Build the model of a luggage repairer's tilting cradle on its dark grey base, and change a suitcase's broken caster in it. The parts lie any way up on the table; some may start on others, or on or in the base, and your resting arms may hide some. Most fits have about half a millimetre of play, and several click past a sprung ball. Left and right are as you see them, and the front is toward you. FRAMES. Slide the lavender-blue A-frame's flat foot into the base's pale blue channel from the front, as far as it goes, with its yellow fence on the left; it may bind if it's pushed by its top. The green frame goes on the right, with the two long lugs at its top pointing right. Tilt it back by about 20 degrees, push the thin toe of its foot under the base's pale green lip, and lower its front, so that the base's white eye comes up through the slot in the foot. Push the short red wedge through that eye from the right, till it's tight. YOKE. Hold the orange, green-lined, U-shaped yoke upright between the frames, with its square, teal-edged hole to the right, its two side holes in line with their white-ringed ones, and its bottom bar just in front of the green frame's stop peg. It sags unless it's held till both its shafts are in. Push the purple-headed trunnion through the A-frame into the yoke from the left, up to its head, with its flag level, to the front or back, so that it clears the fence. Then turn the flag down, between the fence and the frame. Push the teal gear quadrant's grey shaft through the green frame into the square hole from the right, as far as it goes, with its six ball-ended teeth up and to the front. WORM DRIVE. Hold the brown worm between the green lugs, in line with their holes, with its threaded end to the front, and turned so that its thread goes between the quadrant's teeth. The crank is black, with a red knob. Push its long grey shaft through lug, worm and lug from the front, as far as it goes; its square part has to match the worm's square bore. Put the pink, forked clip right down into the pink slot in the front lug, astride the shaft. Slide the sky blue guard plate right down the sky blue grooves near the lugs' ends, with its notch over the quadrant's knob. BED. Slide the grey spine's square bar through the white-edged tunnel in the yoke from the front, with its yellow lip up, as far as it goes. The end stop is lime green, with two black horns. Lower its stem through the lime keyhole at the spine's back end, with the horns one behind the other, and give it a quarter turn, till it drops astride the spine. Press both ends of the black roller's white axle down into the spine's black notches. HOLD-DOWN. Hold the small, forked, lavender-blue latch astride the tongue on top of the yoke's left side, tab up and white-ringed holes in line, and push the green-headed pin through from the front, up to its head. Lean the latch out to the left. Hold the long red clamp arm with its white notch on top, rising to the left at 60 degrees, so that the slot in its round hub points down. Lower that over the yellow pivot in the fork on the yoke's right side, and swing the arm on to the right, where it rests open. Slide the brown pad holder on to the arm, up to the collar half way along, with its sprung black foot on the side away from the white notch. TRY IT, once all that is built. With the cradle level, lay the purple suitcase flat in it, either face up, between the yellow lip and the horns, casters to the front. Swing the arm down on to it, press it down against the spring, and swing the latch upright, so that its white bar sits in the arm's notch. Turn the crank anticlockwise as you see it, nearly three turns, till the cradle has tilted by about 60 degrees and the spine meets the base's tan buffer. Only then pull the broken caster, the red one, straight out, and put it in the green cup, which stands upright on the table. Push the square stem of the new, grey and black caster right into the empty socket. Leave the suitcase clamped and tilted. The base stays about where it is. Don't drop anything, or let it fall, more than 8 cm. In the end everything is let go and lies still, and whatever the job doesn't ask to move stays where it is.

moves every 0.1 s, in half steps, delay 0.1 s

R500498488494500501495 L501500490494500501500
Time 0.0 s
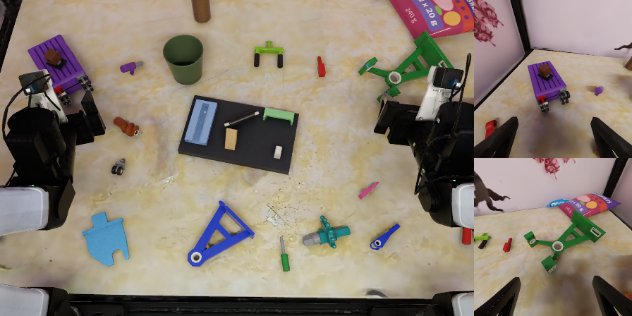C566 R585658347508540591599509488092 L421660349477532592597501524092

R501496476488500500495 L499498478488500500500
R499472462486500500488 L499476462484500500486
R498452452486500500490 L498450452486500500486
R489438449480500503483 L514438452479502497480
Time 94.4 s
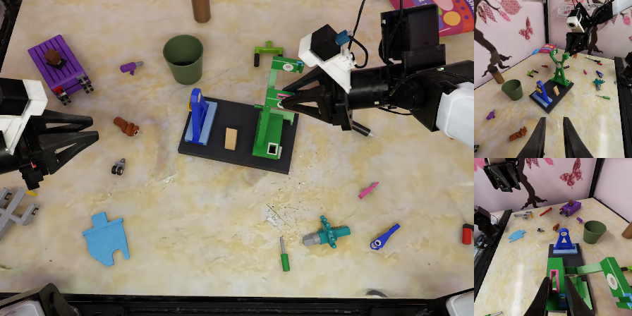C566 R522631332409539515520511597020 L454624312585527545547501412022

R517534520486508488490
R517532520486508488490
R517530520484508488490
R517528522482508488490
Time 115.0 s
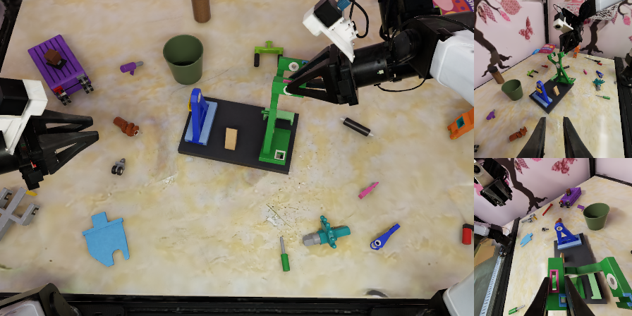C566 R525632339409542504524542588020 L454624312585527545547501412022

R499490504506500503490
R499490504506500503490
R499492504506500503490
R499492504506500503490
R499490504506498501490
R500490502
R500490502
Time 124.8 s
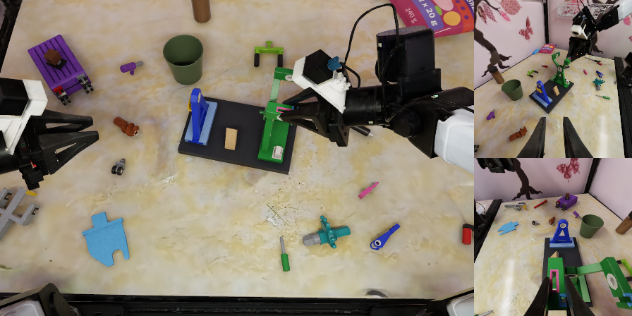C566 R522636330413543522525501597020 L454624312585527545547501412022

R507526495491502493490
R507526495491502493490
R507526495491502493490
R507526495491502493490
R505524495491502493490
R505524493491502495490
R505522493491502495490
R505522495491502495490
R505522495493502495490
R506516497496502497490
R506508501498500498490
R504506501
R504502501500500500490
R504504501500500500514
R504504501500500500510
R504502501500500500509
R500490502
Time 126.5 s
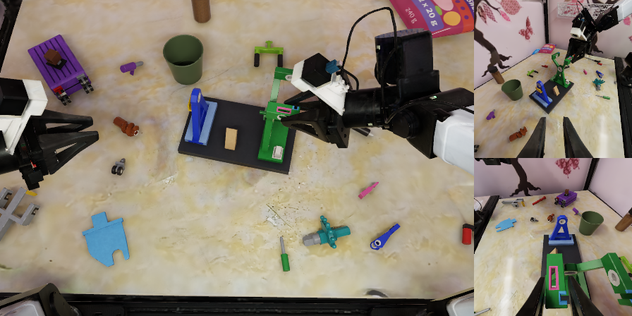C566 R523639330414546523526500597030 L454624312585527545547501412022

R496478502501498508500
R494478503501498508500
R494478501501498508500
R509474493499496506500
R522470485499494506500
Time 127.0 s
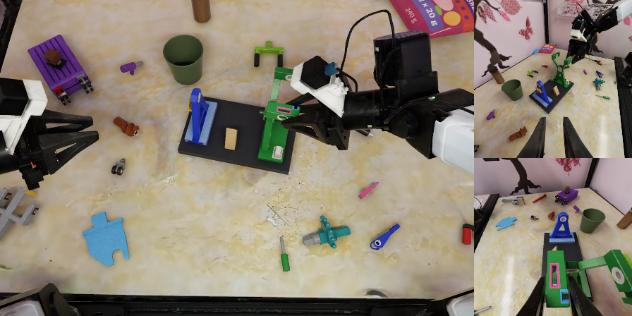C566 R523640329414546522525501597030 L454624312585527545547501412022

R524472485499496504500
R535456489504498503500
R546442494508500503500
R538448497508500503500
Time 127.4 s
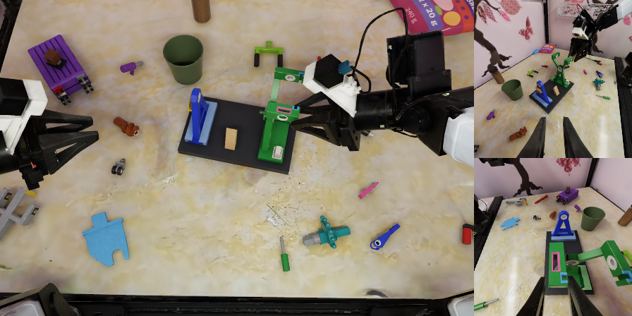C566 R528638328414546521526504597030 L454624312585527545547501412022

R522462495506498501500
R502482488504494501500
R497488490
R497486492
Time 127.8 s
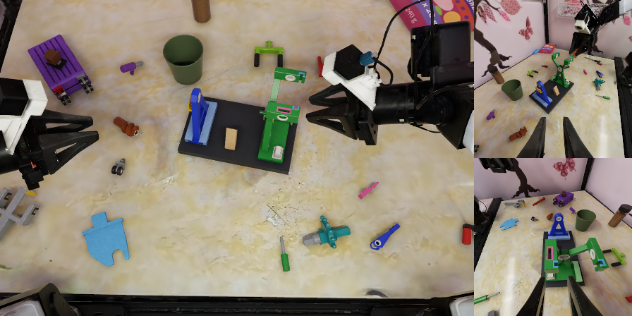C566 R532634329414545523527501596030 L454624312585527545547501412022

R497486494
R498486496
R498486498
R498488500
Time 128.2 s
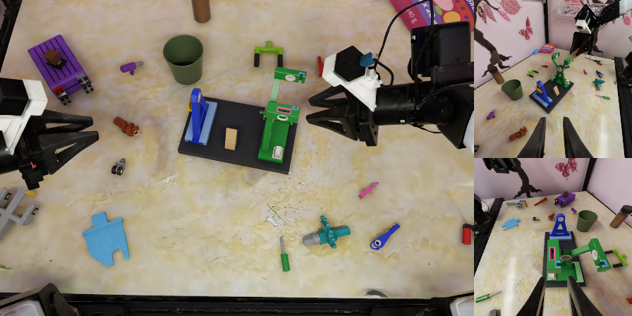C566 R532633328413545522526501597030 L454624312585527545547501412022

R498494500
hold
hold
hold
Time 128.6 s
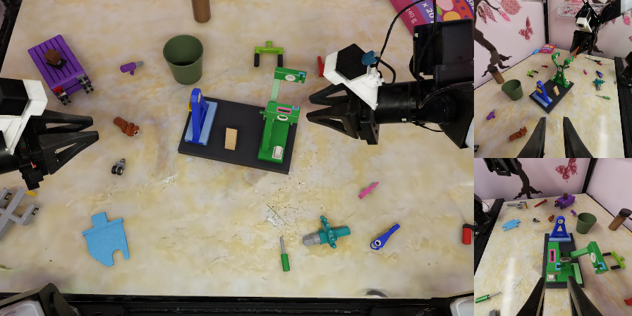C566 R532632328413544523525500597030 L454624312585527545547501412022

R509492493496498499500
R520484485492496497500
R538458481489498495500
R552444479487500496500
R571436489486510488500
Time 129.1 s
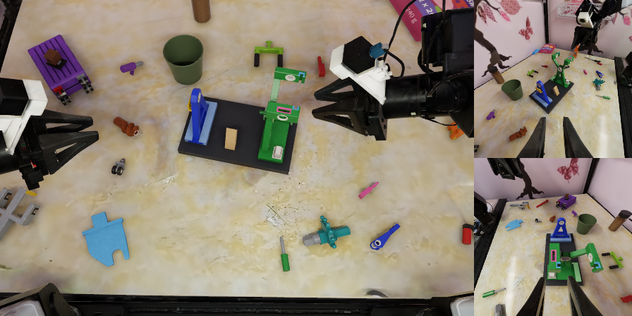C566 R534627328413545521524500597030 L454624312585527545547501412022

R582436495485520480500
R566498530482538468500
R548566562478556456500
R533618584476572457500
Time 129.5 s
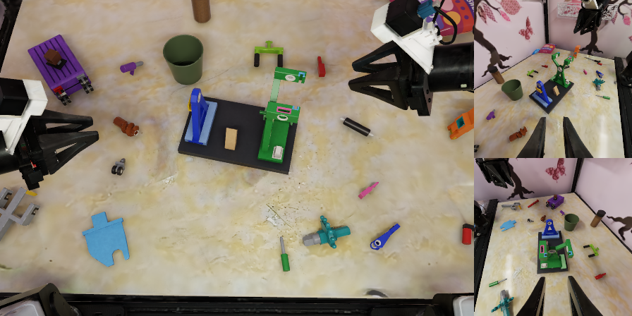C566 R545615331420552531535498594030 L454624312585527545547501412022

R530632605481586460500
R533618617492600473500
R536598624504610483500
R539566612516614502500
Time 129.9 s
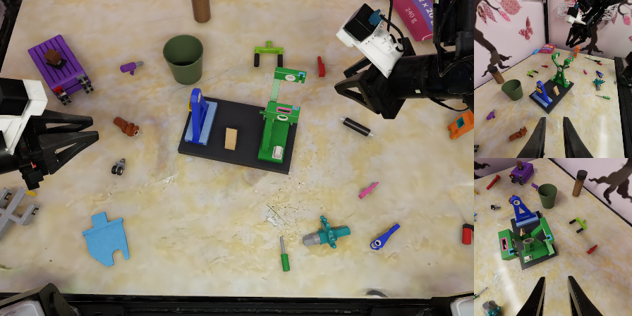C566 R545632341444568547563498577030 L454624312585527545547501412022

R541540600528614517500
R542526589538614527500
R541514587544612531500
R530530595544596529500
